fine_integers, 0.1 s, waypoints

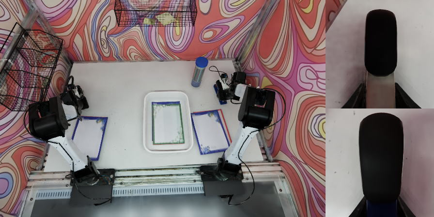R 447 -393 14, 47 9 -88, 16 -99 -1, 38. L 432 446 13, 72 20 -66, 26 -96 0, 38. Camera -128 -10 900, 49 -3 -87, -3 -100 1
44736,-39328,1438,-29876,-2409,-7624,3812,43189,44609,1344,-27462,-3688,-12335,3814

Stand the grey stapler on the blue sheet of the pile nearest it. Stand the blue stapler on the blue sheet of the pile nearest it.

44386,-39296,6974,-29876,-2405,-7721,2071,45602,42533,5706,-27521,-3348,-12590,2062
